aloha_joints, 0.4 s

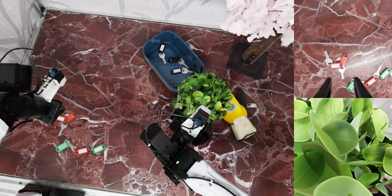R joints 55 100 53 -15 73 61, 328 -129 146, 85 -46 -25, -48 -88 -2, 74. L joints 9 80 60 -56 7 24, 286 324 129, 26 -8 -96, -29 -96 0, 34. Camera 158 15 766, 30 4 -95, 14 -99 1
[0.159, 1.398, 1.055, -0.974, 0.119, 0.422, 0.39, 0.952, 1.738, 0.932, -0.257, 1.282, 1.065, 0.84]

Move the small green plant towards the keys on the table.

[0.159, 1.398, 1.055, -0.974, 0.119, 0.422, 0.39, 1.080, 1.907, 1.064, -0.343, 1.321, 1.144, 0.38]
